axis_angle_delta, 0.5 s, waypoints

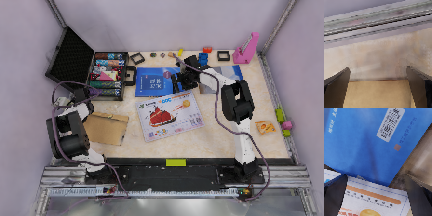R 466 -58 29, 35 42 -84, 44 -86 -25, 88. L 281 495 37, 13 73 -67, 98 -18 -1, 88. Camera -158 27 953, 48 2 -88, 0 -100 -2

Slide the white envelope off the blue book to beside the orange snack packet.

right position: -3.8 -3.4 -0.6; rotation: -0.33 0.45 -0.83 1.7
left position: 0.0 0.0 0.0; gripper: 8.8
